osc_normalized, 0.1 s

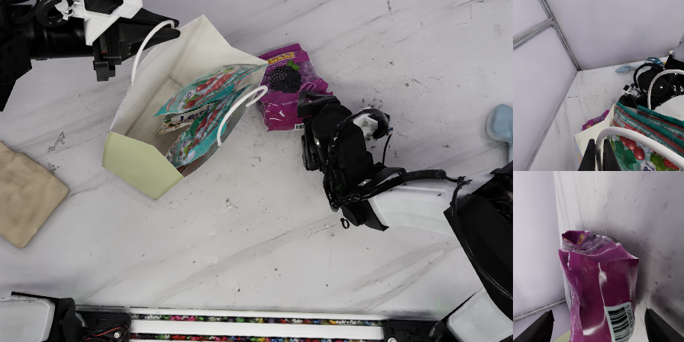R 375 -84 56, 83 26 -50, -47 -16 -86, 79. L 343 112 335, 25 -93 -25, -94 -17 -30, 4. Camera -2 -4 788, 35 1 -94, 3 -100 0

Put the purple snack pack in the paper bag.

[0.013, -0.003, -0.025, 0.000, 0.000, 0.000, -0.71, 0.000, 0.000, 0.000, 0.000, 0.000, 0.000, 0.97]
